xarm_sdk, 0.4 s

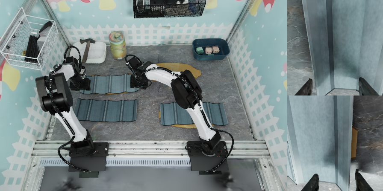R 372 62 31, 19 24 -95, 1 -97 -24, 49. L 360 389 29, 12 5 -99, 1 -100 -5, 61. Camera -169 4 902, 48 1 -88, -1 -100 -2
right.set_servo_cartesian([371.8, 62.0, 31.3, -165.7, -10.7, -2.1])
right.set_gripper_position(431)
left.set_servo_cartesian([360.3, 389.1, 29.1, -177.2, -7.0, 0.0])
left.set_gripper_position(540)

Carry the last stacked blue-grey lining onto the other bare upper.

right.set_servo_cartesian([357.3, 47.7, 98.8, -166.1, -10.5, -2.2])
right.set_gripper_position(437)
left.set_servo_cartesian([352.6, 370.7, 98.3, -176.8, -7.0, -0.3])
left.set_gripper_position(547)
